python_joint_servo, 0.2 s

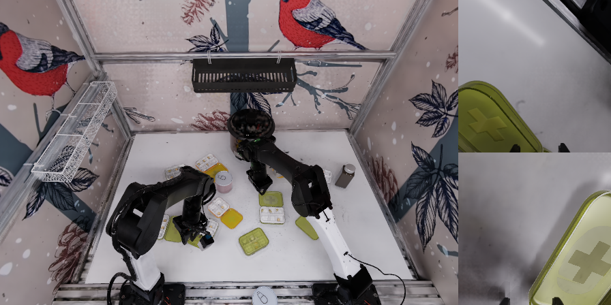R joints 33 146 132 -87 4 97, 382 -68 22, -12 -14 -98, -89 -42 17, 27. L joints -28 102 64 -81 5 116, 164 205 60, -45 17 -88, -51 76 41, 24. Camera -133 59 872, 65 0 -76, 0 -100 -1
right.servo_j([0.578, 2.556, 2.309, -1.514, 0.061, 1.695])
right.gripper.move(0.027)
left.servo_j([-0.489, 1.784, 1.117, -1.407, 0.083, 2.028])
left.gripper.move(0.024)

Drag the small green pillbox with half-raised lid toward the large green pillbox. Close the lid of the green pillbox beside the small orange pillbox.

right.servo_j([0.579, 2.564, 2.297, -1.502, 0.057, 1.683])
right.gripper.move(0.028)
